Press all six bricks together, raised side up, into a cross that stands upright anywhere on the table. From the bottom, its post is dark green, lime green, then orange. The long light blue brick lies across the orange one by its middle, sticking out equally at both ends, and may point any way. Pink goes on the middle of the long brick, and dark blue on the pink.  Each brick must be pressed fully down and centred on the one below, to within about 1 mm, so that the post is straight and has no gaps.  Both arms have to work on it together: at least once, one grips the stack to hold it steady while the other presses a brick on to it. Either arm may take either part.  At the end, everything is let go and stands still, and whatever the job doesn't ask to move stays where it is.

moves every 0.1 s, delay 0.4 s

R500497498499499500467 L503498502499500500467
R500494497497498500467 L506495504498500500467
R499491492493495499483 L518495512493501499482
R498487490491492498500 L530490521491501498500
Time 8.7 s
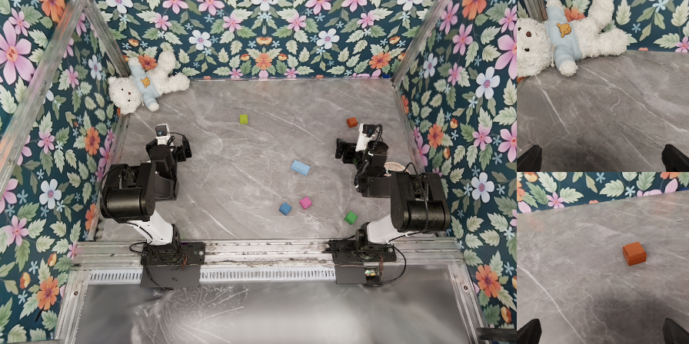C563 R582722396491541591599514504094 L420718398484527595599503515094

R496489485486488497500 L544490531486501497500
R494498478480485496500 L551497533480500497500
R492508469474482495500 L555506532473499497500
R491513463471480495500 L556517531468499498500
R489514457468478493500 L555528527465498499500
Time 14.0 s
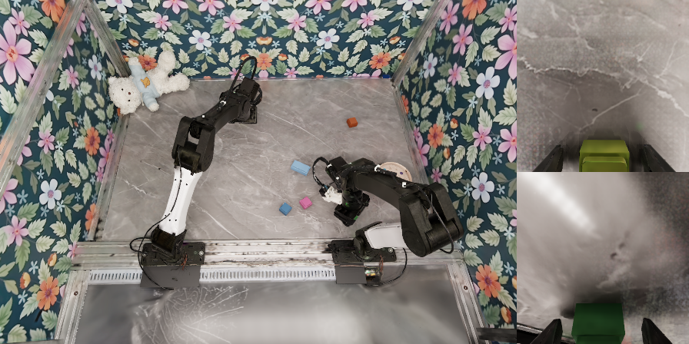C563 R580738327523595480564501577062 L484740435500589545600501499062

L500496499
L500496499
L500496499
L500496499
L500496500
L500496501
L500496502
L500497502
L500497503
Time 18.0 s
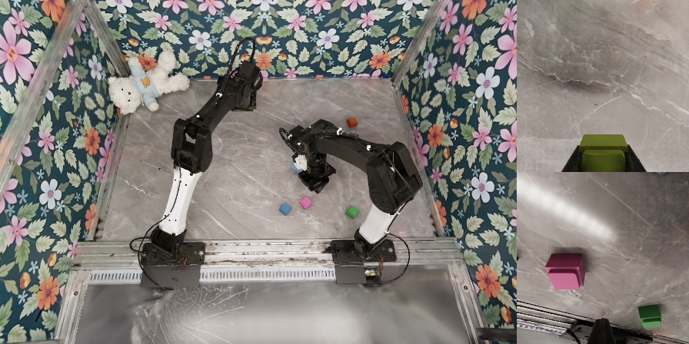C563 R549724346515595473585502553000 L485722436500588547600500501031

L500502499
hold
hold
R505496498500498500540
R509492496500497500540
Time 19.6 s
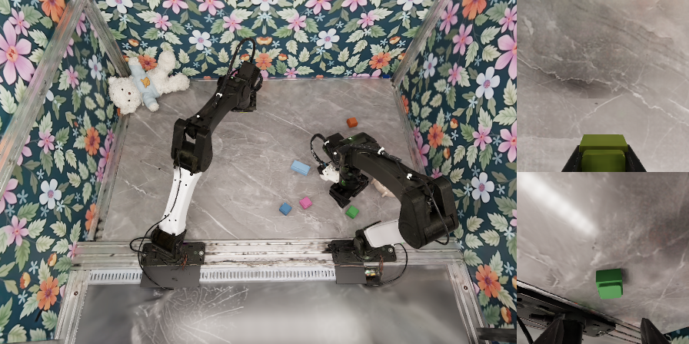C563 R578722334520596479571500570060 L485723436500589546600500501031

R502507500501497501500
R502505497
R503504495
R503504494
R503503494
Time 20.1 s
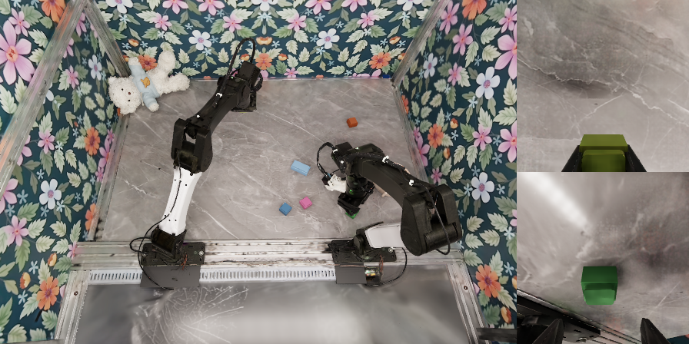C563 R581728333522596481564500577060 L485723436500588547600500501031

R503502495
R502501497
hold
hold
hold
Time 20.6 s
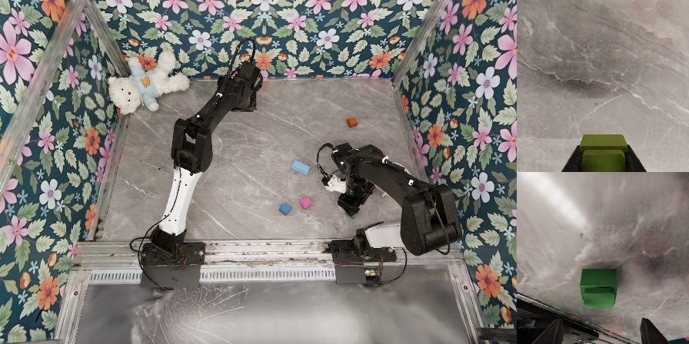C563 R581729333523595480563501578060 L485723436500588547600500501031

hold
hold
hold
hold
R500506499
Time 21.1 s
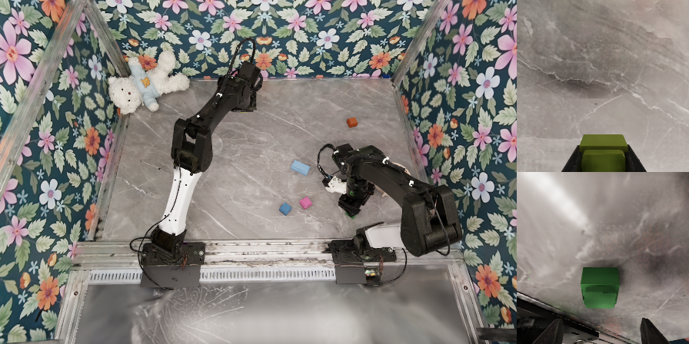C563 R582729332523595480562502578060 L485723436500588547600500501031

R499513499500501500500
R499520500
R498524502
R498521504
R497516505
R497509506
R498505504
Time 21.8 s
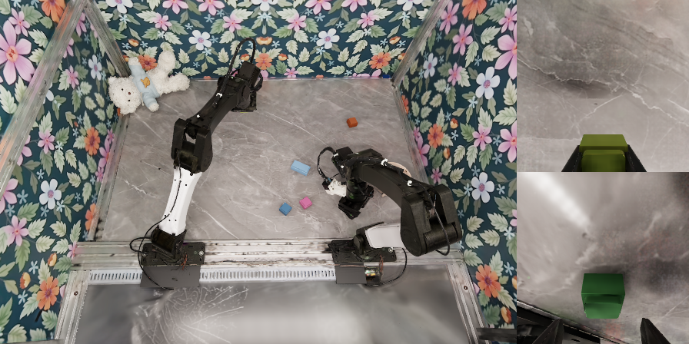C563 R582733331523595479562502578060 L485723436500588547600500501031

R498503502
R499503501
R499502500
R499502500
hold
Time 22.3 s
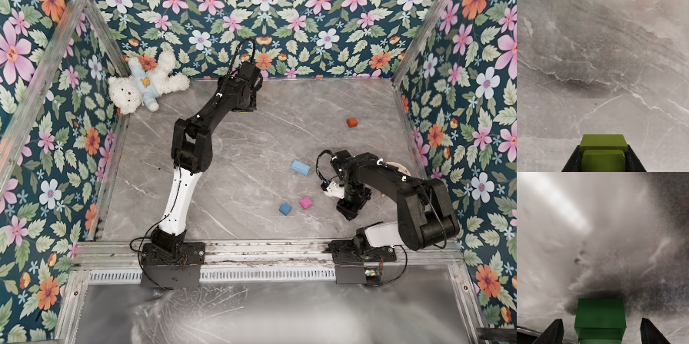C563 R582737332522596481562501578060 L485723436500588547600500501031

hold
hold
hold
hold
R500500500500501500460
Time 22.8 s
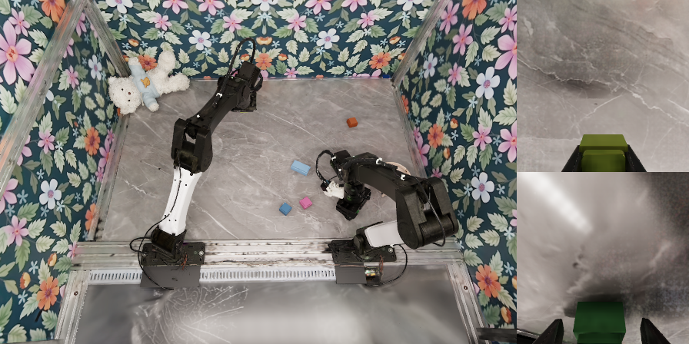C563 R582738332522595480563502578060 L485723436500588547600500501031

R500500500500501500460
R500500500500500500460
R499500500500500500470
R499500500500500500470
R500500500500500500470
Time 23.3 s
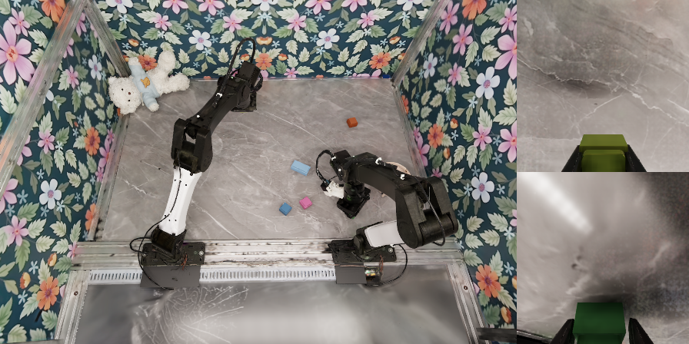C563 R582738332522595480563501577036 L485723436500588547600500501031

R500492500
R500485500
R489470506500504500490
R478457512501508500490
R455458523501516500490
R439467524498524500490
R428480525495531500490
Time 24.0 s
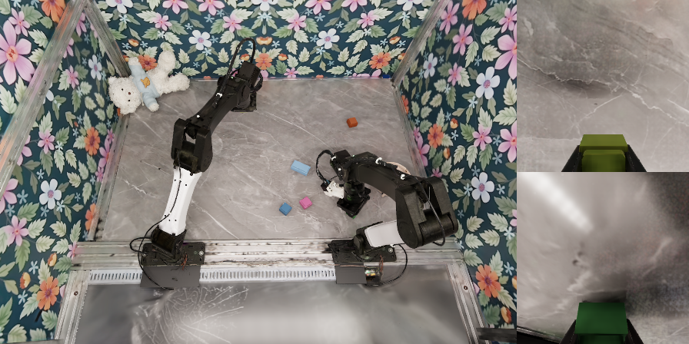C563 R581735332523595479564501577030 L485723436500588547600500501031

R424486526496535500490
R423489528497537500490
R422492529497538500490
R425496528497537500490
R428499527497536499490
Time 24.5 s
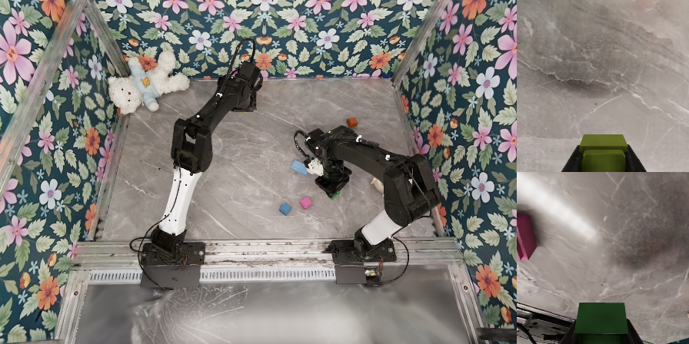C563 R557724347518596478579500561030 L485723436500588547600500501031

R436502522496532499490
R442505520496529499490
R458514512496523499490
R469521507496518498490
R484525500497511498490
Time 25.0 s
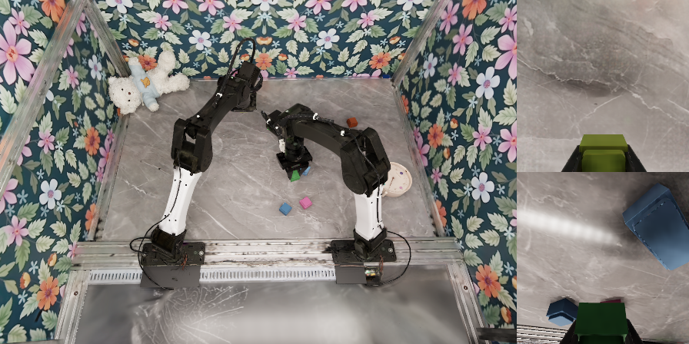C563 R524725363505596474597501524030 L485723436500588547600500501031

R489525501499507500490
R492519501500503501490
R495515500
R495511499
R497508498
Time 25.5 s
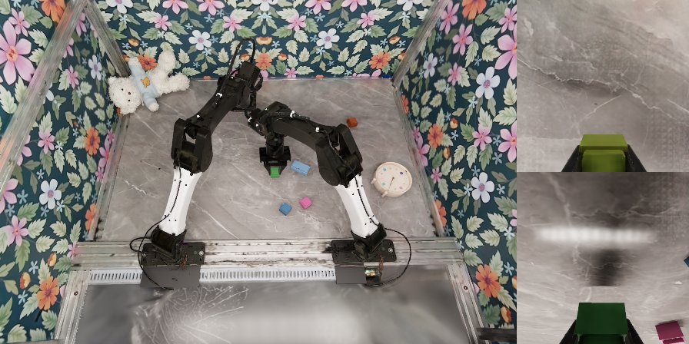C563 R513732367502595470600499504030 L485723436500588547600500501031

R498506498
R498505497
R498505497
R498505497
R499505497
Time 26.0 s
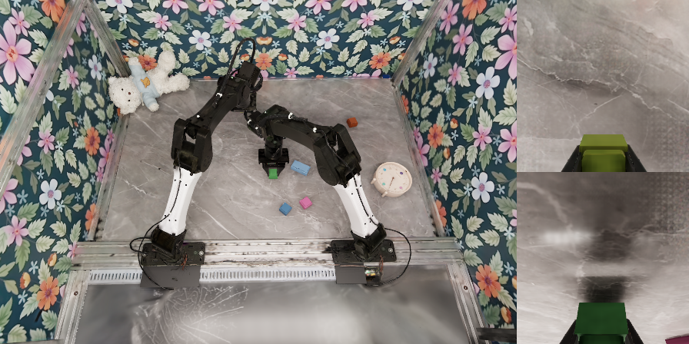C563 R512735368500596471600500502030 L485723436500588547600500501031

R499503497
R499501498
hold
hold
hold
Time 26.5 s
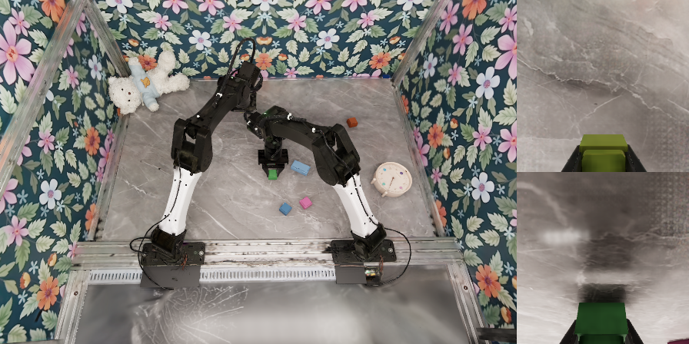C563 R512737367501595470600500502030 L485723436500588547600500501031

hold
R500497501500500500531
R500495501500500500531
R500482501500500500527
R500470501
R500457501
R501451499
